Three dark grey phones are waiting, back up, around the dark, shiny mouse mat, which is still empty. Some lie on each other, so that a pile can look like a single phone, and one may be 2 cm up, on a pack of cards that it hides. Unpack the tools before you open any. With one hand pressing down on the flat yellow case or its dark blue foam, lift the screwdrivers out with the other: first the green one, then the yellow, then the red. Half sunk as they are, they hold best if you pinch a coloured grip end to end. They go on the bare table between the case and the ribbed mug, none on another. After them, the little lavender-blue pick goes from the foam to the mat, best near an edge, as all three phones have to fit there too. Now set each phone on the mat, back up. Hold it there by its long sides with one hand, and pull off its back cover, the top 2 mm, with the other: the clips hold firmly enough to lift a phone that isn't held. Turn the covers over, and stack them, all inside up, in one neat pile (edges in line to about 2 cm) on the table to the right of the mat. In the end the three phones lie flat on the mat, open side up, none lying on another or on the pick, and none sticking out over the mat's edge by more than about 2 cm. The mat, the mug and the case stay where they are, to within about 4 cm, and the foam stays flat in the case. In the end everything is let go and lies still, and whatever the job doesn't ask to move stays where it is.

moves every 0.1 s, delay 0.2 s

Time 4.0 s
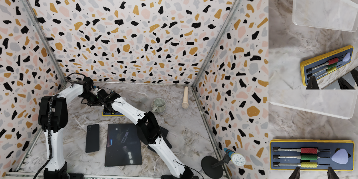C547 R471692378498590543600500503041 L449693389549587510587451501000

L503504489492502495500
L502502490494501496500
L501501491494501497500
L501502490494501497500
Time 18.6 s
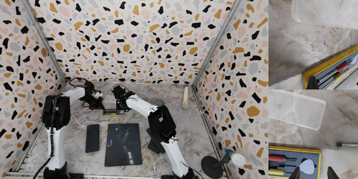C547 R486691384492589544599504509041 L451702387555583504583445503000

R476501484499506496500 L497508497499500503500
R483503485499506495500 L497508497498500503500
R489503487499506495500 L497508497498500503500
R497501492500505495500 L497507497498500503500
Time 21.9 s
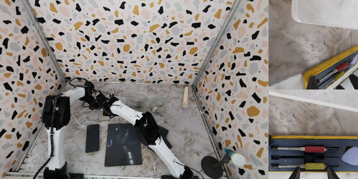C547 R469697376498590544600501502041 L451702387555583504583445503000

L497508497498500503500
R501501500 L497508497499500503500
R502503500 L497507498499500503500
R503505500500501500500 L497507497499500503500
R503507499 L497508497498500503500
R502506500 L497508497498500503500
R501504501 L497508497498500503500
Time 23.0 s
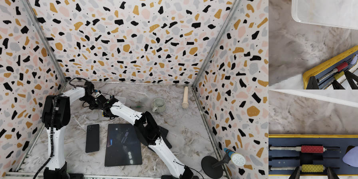C547 R469700376499590543600500502041 L451702387555583504583445503000

R502504499 L497508497498500503500
R502504498 L497508496498500503500
R502504498 L497508497498500503500
R502504499 L497508497499500503500
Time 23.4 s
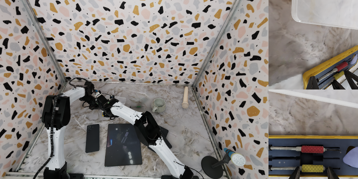C547 R469700376498590544600501502041 L451702387555583504583445503000

R503503499499500500482 L497508497499500503500
R503503499499500500482 L497508497499500503500
R504504497498500499491 L497508496498500503500
R503504496498500498494 L497508496498500503500
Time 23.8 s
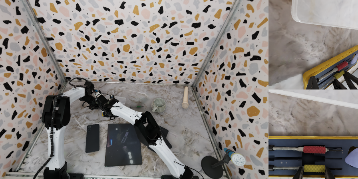C547 R469700376497589545600502502031 L451702387555583504583445503000

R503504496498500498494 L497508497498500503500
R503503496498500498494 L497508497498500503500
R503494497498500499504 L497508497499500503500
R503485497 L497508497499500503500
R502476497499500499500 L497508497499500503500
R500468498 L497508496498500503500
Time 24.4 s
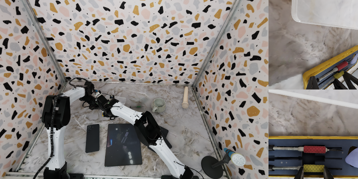C547 R469700376498589545600502502030 L451702387555583504583445503000

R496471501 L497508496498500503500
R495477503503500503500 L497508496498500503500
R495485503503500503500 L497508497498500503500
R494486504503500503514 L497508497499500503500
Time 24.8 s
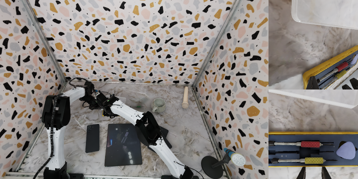C547 R471696374501591542600498502024 L451702387555583504583445503000

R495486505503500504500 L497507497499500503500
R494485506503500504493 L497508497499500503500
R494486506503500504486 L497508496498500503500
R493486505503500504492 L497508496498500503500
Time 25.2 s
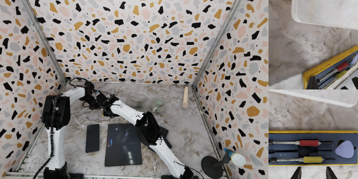C547 R471696374501591542600498502034 L451702387555583504583445503000

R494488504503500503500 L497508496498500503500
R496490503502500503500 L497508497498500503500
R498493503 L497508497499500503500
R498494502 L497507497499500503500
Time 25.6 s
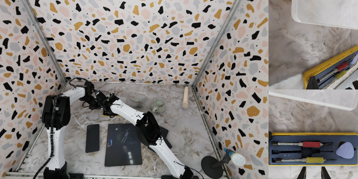C547 R470694375500590543600499502023 L451702387555583504583445503000

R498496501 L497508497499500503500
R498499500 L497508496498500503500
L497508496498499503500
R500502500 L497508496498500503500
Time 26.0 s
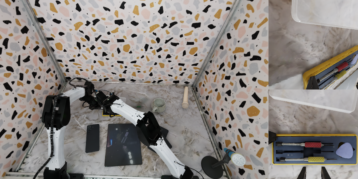C547 R470692375498590544600501502023 L451702387555583504583445503000

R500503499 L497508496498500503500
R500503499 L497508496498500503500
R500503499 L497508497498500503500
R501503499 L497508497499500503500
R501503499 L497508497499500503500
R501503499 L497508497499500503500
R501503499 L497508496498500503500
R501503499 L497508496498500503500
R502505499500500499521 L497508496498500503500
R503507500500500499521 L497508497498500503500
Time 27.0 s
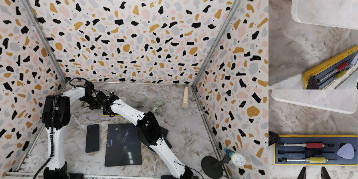C547 R469692376497589545600502502023 L451702387555583504583445503000

R504511501500500499511 L497508497499500503500
R503509503 L497507497499500503500
R501508503 L497508497499500503500
R500506504 L497508496498500503500
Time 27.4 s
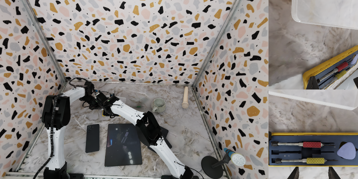C547 R470696375499590543600500502043 L451702387555583504583445503000

R499502504 L497508496498500503500
R499500504 L497508496498500503500
R500500504 L497508497498500503500
R500501503 L497508497499500503500
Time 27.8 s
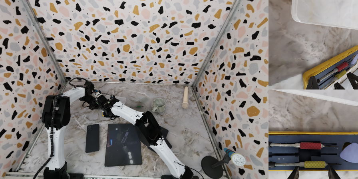C547 R470699374499590543600500502043 L451702387555583504583445503000

R501502503 L497508497499500503500
R501502502 L497508497499500503500
R502503501500499500500 L497508496498500503500
R502503501 L497508496498500503500
